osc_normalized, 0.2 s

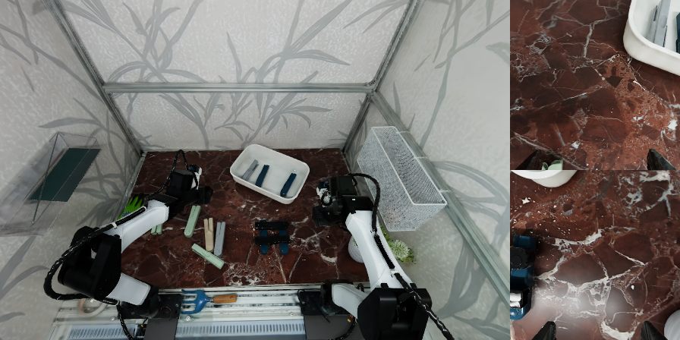R 253 -301 164, 34 6 -94, 13 -99 -2, 58. L 393 163 133, 66 -25 -71, -19 -97 16, 72. Camera -108 -38 891, 63 -2 -78, -2 -100 1

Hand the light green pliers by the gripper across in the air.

[-0.004, -0.054, -0.041, -0.010, 0.015, -0.113, -0.23, -0.186, 0.271, -0.056, 0.050, 0.008, 0.082, -0.53]
